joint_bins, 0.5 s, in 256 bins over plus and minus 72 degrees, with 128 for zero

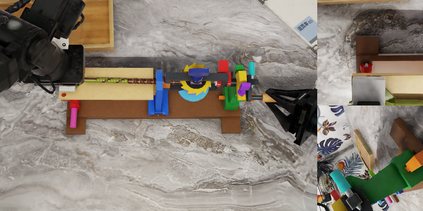R joints -15 76 24 7 -59 73, 300 -241 108, 60 72 -36, -51 -1 -86, 17. L joints -27 96 79 -58 -5 -26, 331 153 137, 28 -4 -96, 0 -100 4, 21. Camera -4 -6 834, 36 -2 -93, 1 -100 3

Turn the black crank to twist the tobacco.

129 126 133 122 129 129 38 128 128 128 128 128 128 0
